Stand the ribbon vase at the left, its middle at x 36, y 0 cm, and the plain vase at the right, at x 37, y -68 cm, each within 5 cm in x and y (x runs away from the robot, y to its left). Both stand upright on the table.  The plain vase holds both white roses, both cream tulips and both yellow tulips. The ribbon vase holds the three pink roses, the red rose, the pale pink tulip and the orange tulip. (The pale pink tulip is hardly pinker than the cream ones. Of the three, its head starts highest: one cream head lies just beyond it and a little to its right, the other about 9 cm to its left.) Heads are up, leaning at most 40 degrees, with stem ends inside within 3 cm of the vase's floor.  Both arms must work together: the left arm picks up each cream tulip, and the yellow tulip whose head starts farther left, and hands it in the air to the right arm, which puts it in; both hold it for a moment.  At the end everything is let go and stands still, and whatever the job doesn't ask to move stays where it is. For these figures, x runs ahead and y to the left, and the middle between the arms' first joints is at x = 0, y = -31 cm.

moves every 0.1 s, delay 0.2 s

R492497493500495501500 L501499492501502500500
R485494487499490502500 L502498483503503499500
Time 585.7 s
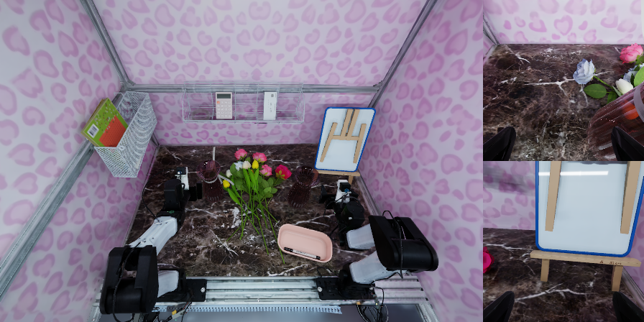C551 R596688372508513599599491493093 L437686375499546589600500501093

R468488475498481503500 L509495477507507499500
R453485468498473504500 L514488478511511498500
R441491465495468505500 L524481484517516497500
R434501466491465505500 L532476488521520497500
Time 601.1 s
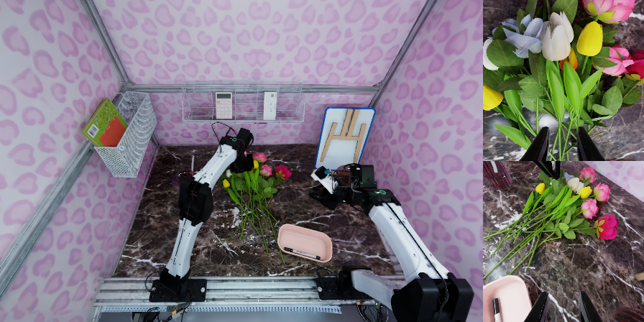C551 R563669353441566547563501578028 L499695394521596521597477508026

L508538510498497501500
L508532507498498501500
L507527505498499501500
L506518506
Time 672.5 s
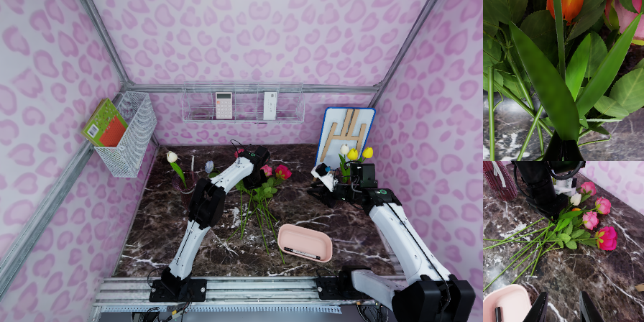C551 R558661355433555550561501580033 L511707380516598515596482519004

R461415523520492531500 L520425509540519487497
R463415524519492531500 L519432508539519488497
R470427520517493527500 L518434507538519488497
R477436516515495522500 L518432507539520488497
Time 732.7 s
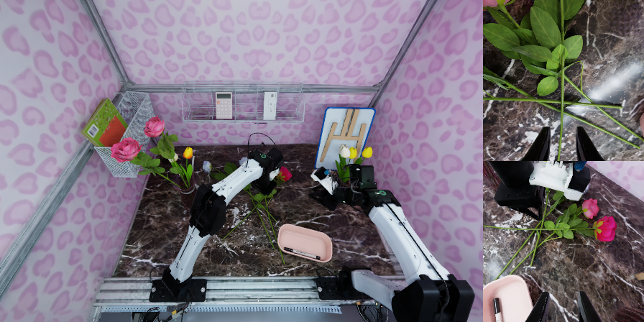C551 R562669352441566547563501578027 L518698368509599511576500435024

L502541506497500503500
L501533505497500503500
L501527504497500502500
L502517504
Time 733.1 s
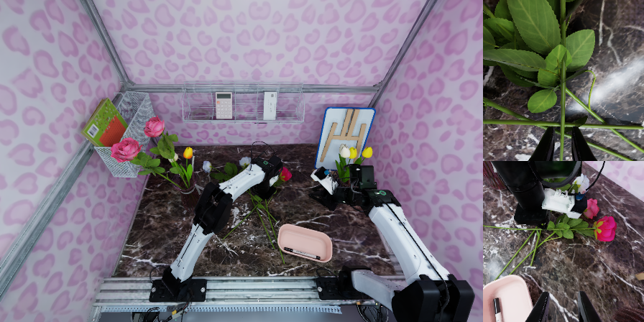C551 R562669352441566547563501578027 L519712369505600506576500435019

L502511505500500501500
L502505504
L501502503
L500501502
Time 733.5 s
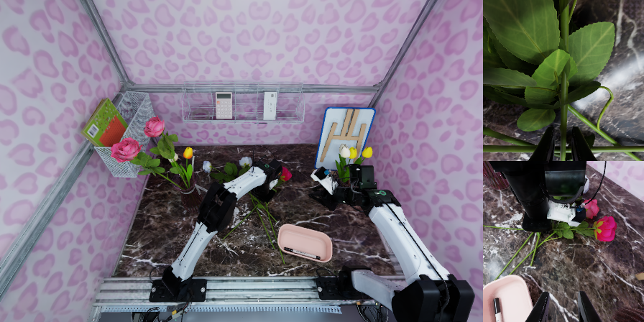C551 R562669352441566547563501578027 L519718370504600504576500435019

hold
hold
L498500500
L499500500
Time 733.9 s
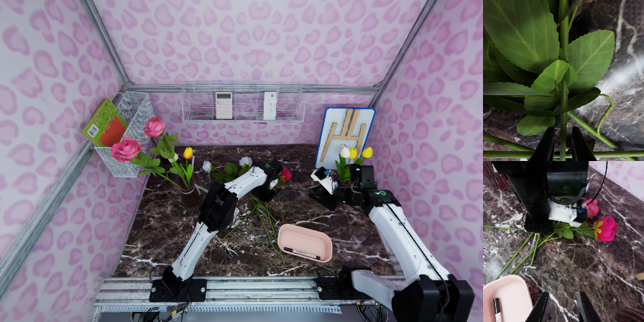C551 R562669352441566547563501578027 L519718370504600505576500435019

hold
L499500500500500500482
L498500498499500500482
L498492498500500500494
L498483498
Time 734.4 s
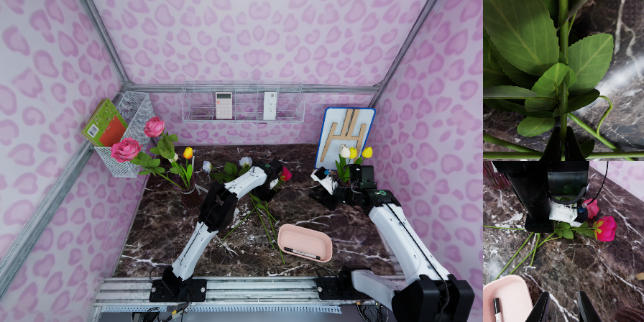C551 R562669352441566547563501578027 L520718370504600505576500435004

L498472499501500499500
L499462500502499498500
L496463498503500497498
L492466495503500497498
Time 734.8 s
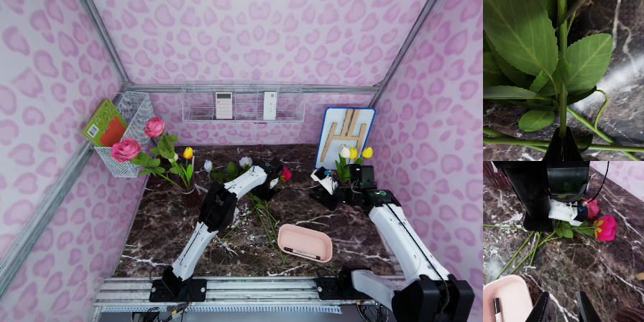C551 R562669352441566547563501578027 L520715370504600505576500435003

L485471491502499497498
L480475489502499498498
L485480493503499498498
L494483499504500497498
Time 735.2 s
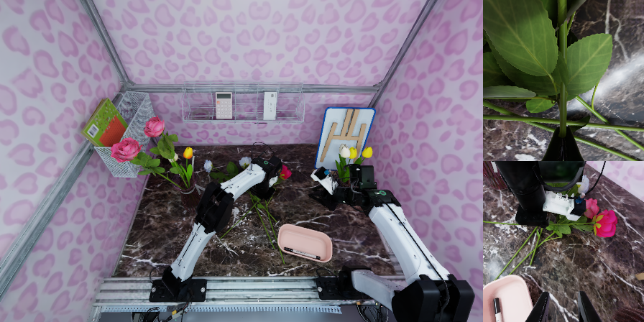C551 R562669352441566547563501578027 L515710367503600504576500435003

L501485503504500496498
L502486503504500496498
L501486502503500497498
L501486502503500497498
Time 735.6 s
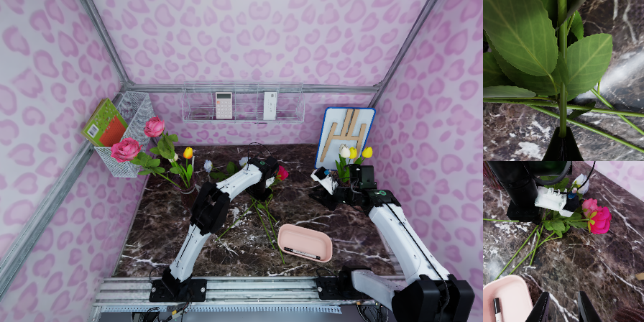C551 R562669352441566547563501578027 L514709366503600504576500435003

L501486502503500497498
L501489502503500497498
L500495501
hold
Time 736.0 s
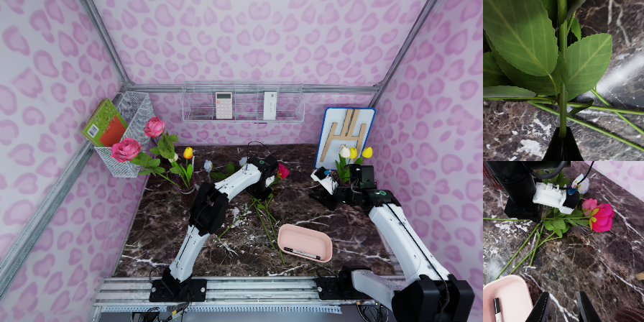C551 R562669352441566547563501578027 L514706367506600507576500435003

L500504500
L500504500
L500503500
L499503499
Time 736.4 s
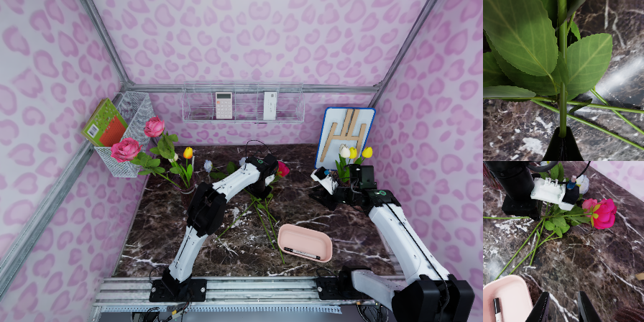C551 R562669352441566547563501578027 L514705367507599508576500435003

L499503499
L499503499
L500502500
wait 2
L495491501501498500498
L490480502503497499498
L479459503507494498498
L471437503511492496498
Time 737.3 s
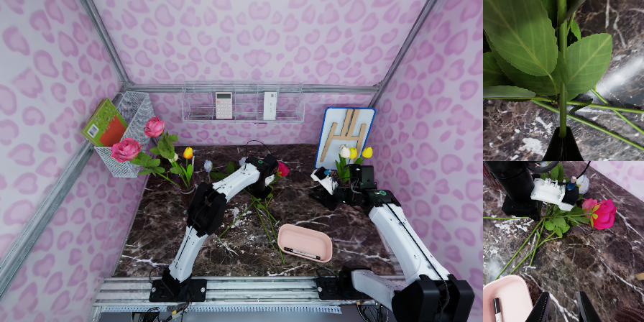C551 R562669352441566547563501578027 L513705367506599508577500436003

R490504505498500498500 L465419505514490495498
R480508510497501497500 L462414506516488494498
R462516521494501493500 L460419504515487495498
R453519532493504490500 L459424503513487496498
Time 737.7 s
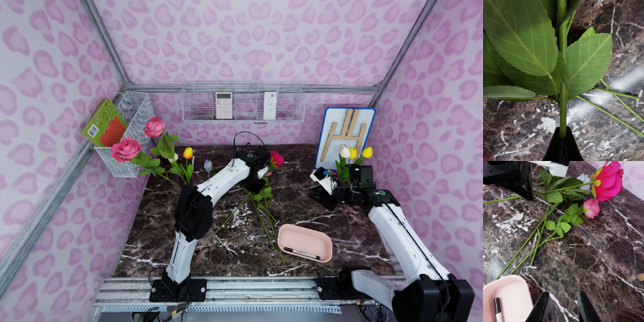C551 R559671352441568544561502579027 L504684369511597521581503442003

R445520541493506487500 L459425504513487496498
R444521546494509486500 L459422505515486495498
R444521547495510485500 L457421504516486495498
R444522546495510485500 L456420503517486495498
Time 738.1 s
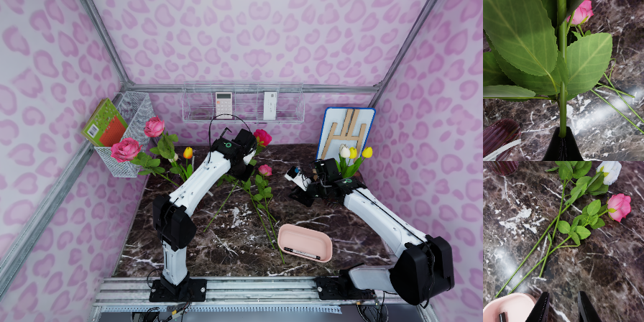C551 R539680359448579532557504582027 L492662372513592537588506453003

R444523544494509485500 L455421504518486494498
R445526540492508485500 L454424504518486494498
R448528535490507484500 L452427504519486493498
R452530530489507483500 L451427504521486493498
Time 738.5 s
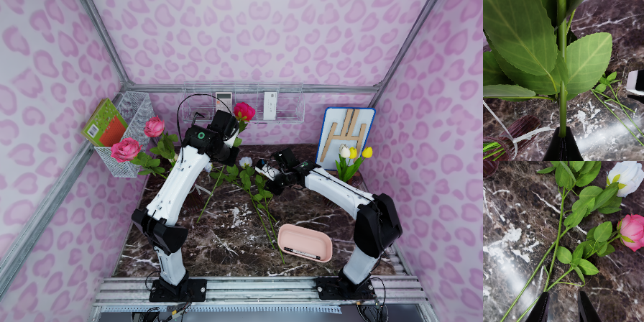C551 R516687373460587529559501581027 L478638375513582555594508467003

R465527520489506485500 L449430505524486492498
R478524511490505486500 L448429507526486492498
R498517499491505488500 L448432510530486491498
R509511495493504490500 L451431515534487490498
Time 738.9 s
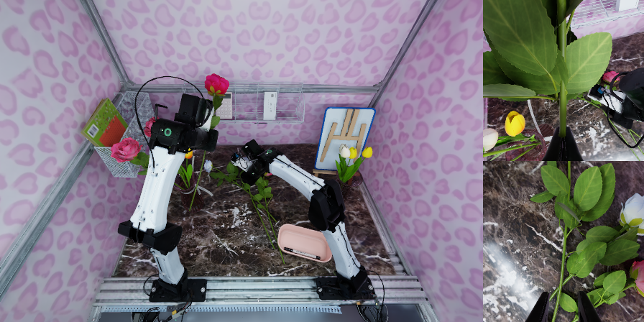C551 R497694385469592523561500580027 L461618377507569572598507484003

R514509491494503492500 L456440518536489490498
R511507494496503494500 L460443521539490490498
R507507498498502496500 L471451521536493492498
R505506500499502497500 L480454520533496493498
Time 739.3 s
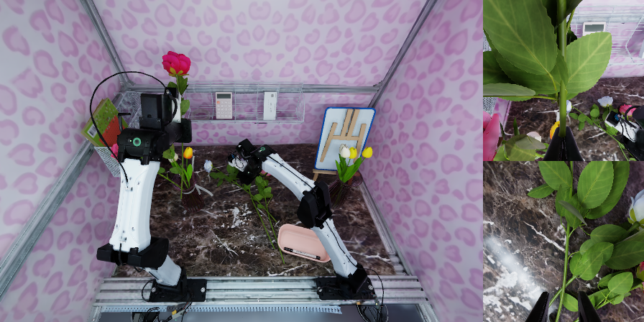C551 R498696383475595519562501579027 L443607379497549587600502502003

R503505501500502498500 L493457515526499495498
R502505501 L500463510519500496498
R501504501 L504468504514501497498
R501504500 L504475501511501497498
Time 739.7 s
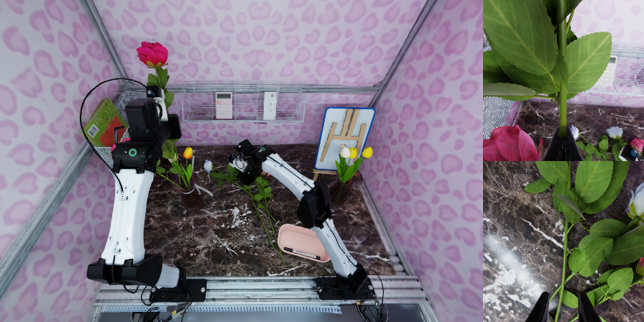C551 R498696383477595519563500577027 L437602384493532595600499507003

R501504499 L504479500509502497498
R501504499 L504480500508502497498
R500503499 L504484499507501498498
L502488499505501498498
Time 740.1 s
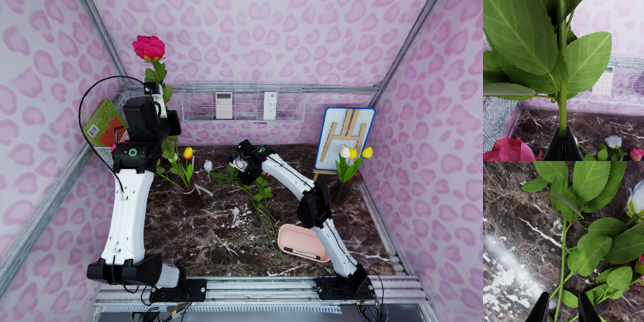C551 R499697383477596519564500577027 L437599385494527596600497507003

L501491498503500499498
L501497499
hold
hold
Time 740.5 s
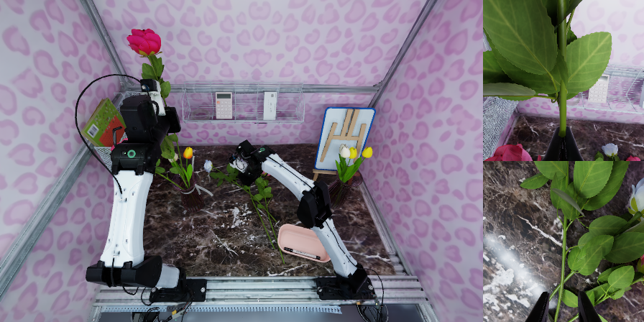C551 R499697383478596519564500577027 L437596384495522597600495506003

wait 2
R496510503 L499514498
R494520505 L499527496
R490534507499500499494 L499544492
R488542508499501499494 L499549491
R488539508499501499500 L499552491503500500498
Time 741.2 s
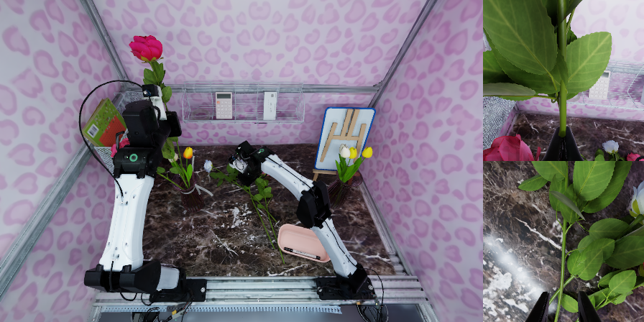C551 R498702384478596519564500577025 L437604383495525597600495506003

R488529509 L499552492505500500498
R489518510501500501500 L499556492506500500498
R489511511 L499561491505500500498
R490506510 L499560491505500500498
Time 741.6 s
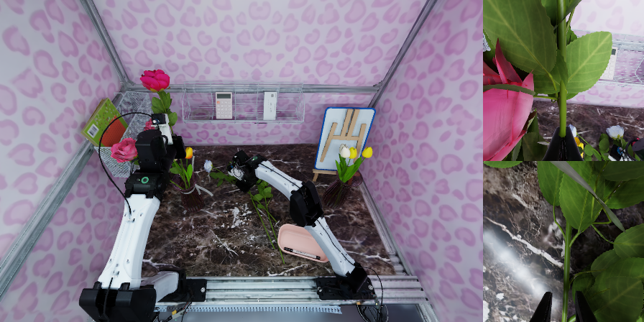C551 R496717385482597514564501577021 L437625378495526596600495506003

R493506505 L499556492505500501498
R494501504 L500542494506500501498
R495498503 L500530496506500501498
R496498502 L499520497505500501498
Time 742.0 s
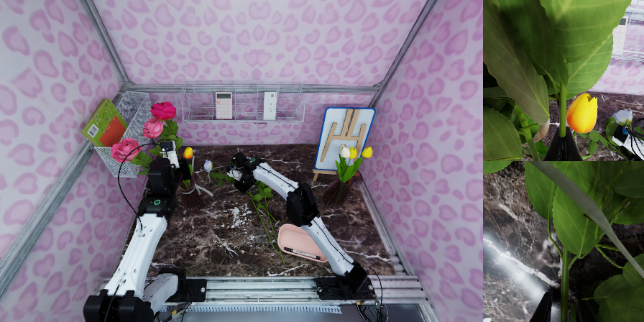C551 R494720387480597516564501577021 L437647374495527596600495506003

R496498502 L499523497
R496498502 L499522498
R497498501 L499520499
R498499500500500499494 L499518499497500501498
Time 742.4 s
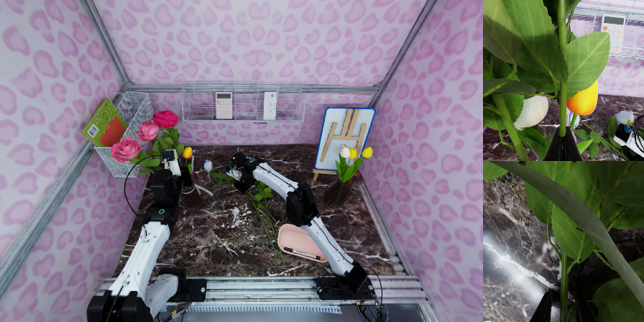C551 R494720388480597516564500577021 L437650373496519598600494505003

R499498500500500499494 L499517499496500501498
R500498500500500499481 L499517499496500501498
R503499497499500499484 L499516499496500501498
R504490498 L499516499496500501498
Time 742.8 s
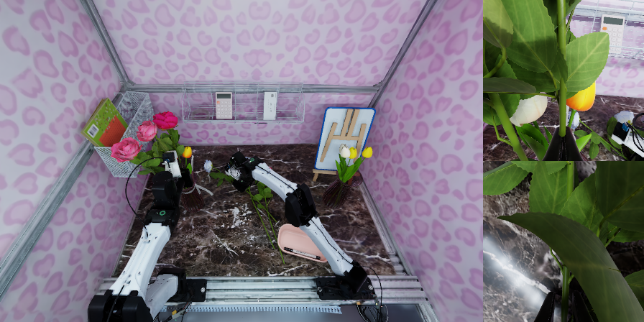C551 R492720388479596517564500577005 L438650373496519598600494505003

R504482498501500501500 L499515499496500501498
R504470498502500502500 L499514499495500501498
R504460498503500503497 L499513499495500501498
R506457499503500504497 L499512499495500501498
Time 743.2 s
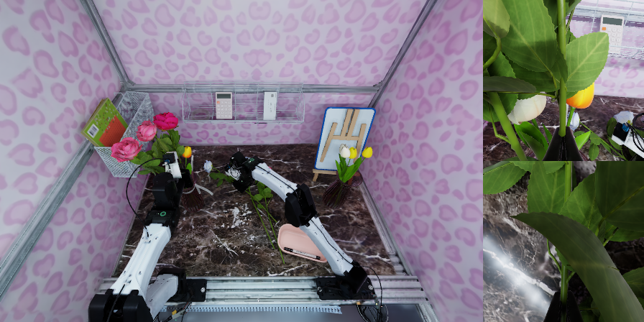C551 R493720388480596517564500577004 L438651373496518598600494505003

R509457500504500504497 L499512499495500501498
R516464500504500504497 L499512499495500501498
R520470502505500504497 L499511499495500501498
R514475506505500505497 L499511499496499501498
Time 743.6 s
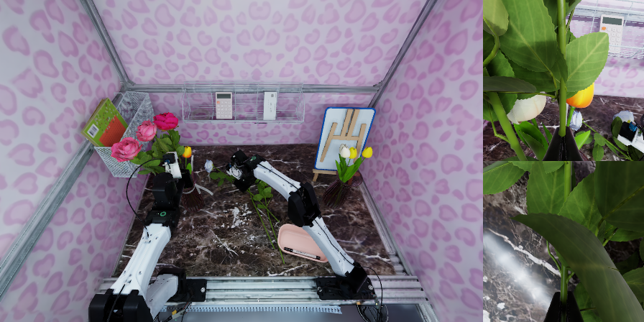C551 R496714384481597515564500577004 L438651373497518598600494505003

R506475512507499506497 L499511499496499501498
R498476514507499506497 L499510499496499501498
R497477510506498505497 L499510499496499501498
R497477509505498505497 L499508499497499501498
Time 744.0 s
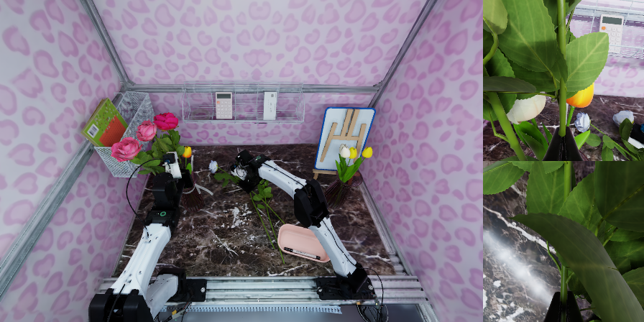C551 R500714384482597516565500576004 L438651373497518598600494504003

R498477509505498505497 L499508499497499501498
R498478508505498505497 L499507499497499501498
R498481507504499504497 L499507499
R498490503502500503497 L499506499
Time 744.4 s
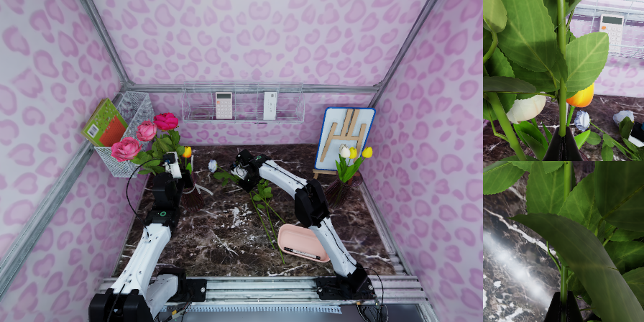C551 R500710385479596518564499577004 L438651373497518598600494505003

L499506499
R500507498 L499506499
R501507498 L499505499
R501507498 L499505499
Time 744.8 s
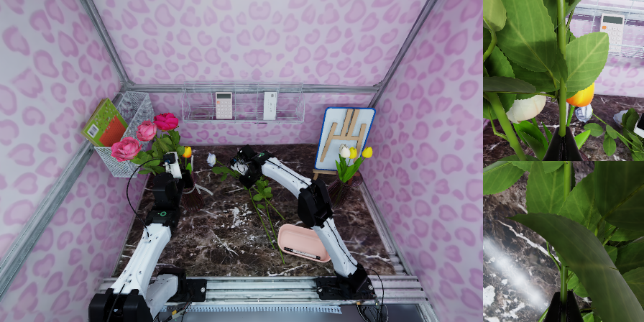C551 R499706387476595521564499577004 L438651373496518598600494505003

R501507498 L499505499
R501507498 L499505499
R501506498 L499504499
R500504500 L499505499
R500503500 L499505499
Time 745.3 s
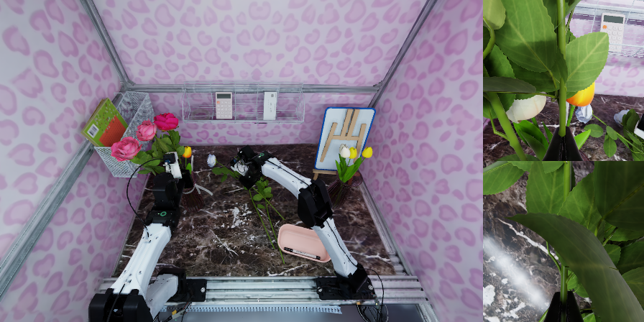C551 R499707386476595520564500577004 L438651373496519598600494505003

R500503500 L499504499
R500503500 L499504499
R500503500 L499504499
R500503500 L499504499
R500503500 L499505499
R500503500 L499505500
R500503500 L500505500
R500502500 L499504499
R500502500 L499503499
R500502500 L499503499
L499504499
L499504499
L499504499
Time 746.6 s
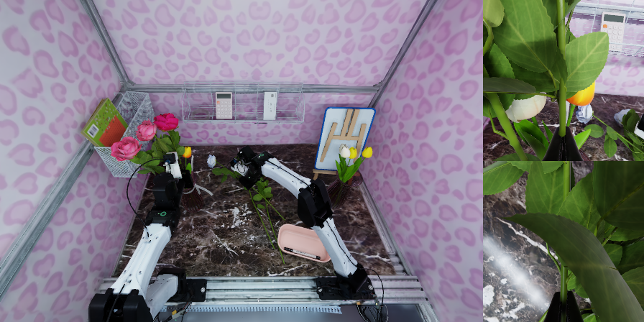C551 R499708386477595520564500577004 L438652373496519598600494505003

L499504500
L499504500
R507489499502499499497 L499503500499500500525
R514479498503499499497 L499502499499500500525
R528460495506499498497 L500498500501500499518
R539436495511499499497 L503464506513501497500
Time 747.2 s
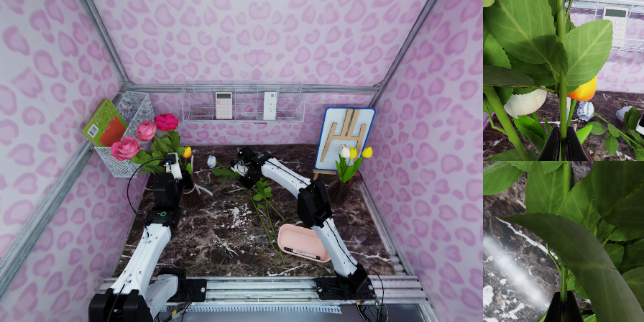C551 R500709385478596518564500577004 L437663371494533594600498507026

R547412496516499500497 L504455496516501496500
R549401498519500500497 L504454484516501495500
R552407496520501499497 L508455476515501495500
R555419491517503497497 L513458475514502495500
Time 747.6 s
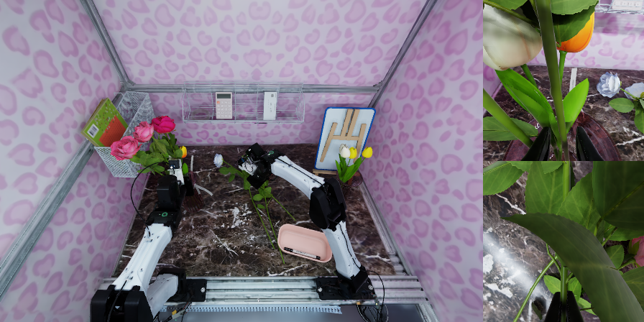C551 R512692383478594526565494576004 L436664368494536593600500507027

R559430487515505496497 L528468483507502495500
R560431487515507496497 L543477490500502494500
R562430486516510497497 L560486498492500493500
R562429486518512497497 L566484505488497492500
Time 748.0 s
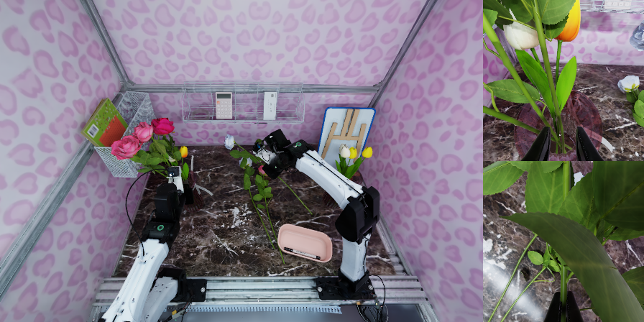C551 R528669381479588542569483570004 L444665359497542591600501503027

R564430485519514498497 L570493509484494491500
R565432486519516498497 L569501511482491490500
R567434487519519499497 L570506512482490488500
R568436488520521500497 L573505514482489486500
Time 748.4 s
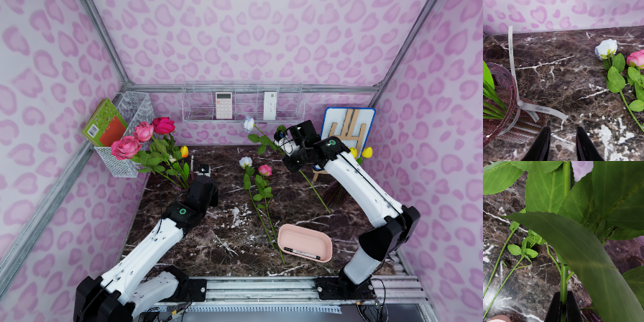C551 R545647379485579560578472556004 L467672358497567574600507497027

R569436489522524501497 L578509515481490485500
R570435490524525502497 L582514515479491484500
R569436493527527503497 L585520514478492483500
R568438496528528504497 L587524512476493483500
